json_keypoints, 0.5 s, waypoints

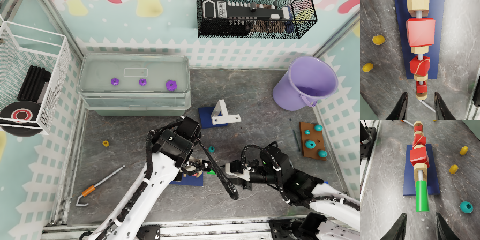R 200 -30 90, 12 80 -59, 99 -15 -1, 38. L 224 163 138, 1 0 -100, -99 14 -1, 31. Camera 127 179 750, 40 -8 -91, -4 -100 7
{"right": {"points": [186.2, -126.1, 160.7, 171.8, -25.7, 90.5, 228.9, -34.3, 90.2]}, "left": {"points": [222.4, 163.6, 257.7, 198.2, 166.8, 137.4, 249.2, 159.7, 138.0]}}

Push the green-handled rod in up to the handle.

{"right": {"points": [196.4, -102.9, 153.7, 178.1, -2.0, 84.8, 236.3, -8.2, 85.1]}, "left": {"points": [222.6, 163.4, 257.1, 198.2, 166.8, 136.9, 249.2, 159.7, 137.4]}}
